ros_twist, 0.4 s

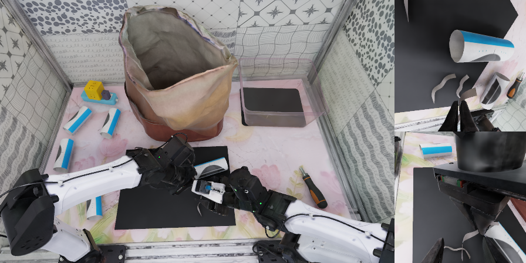R 161 -40 125, 34 79 -51, 94 -27 21, 43. L 205 -13 102, 13 -46 -88, 45 -76 47, 2. Camera -88 -40 850, 54 1 -84, -3 -100 -3

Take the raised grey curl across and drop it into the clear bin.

right_twist: {linear: {x: 0.000, y: 0.000, z: 0.000}, angular: {x: 0.00, y: 0.00, z: 0.00}}
right_gripper: {position: 0.044}
left_twist: {linear: {x: -0.002, y: -0.001, z: -0.001}, angular: {x: 0.00, y: 0.01, z: 0.00}}
left_gripper: {position: 0.000}
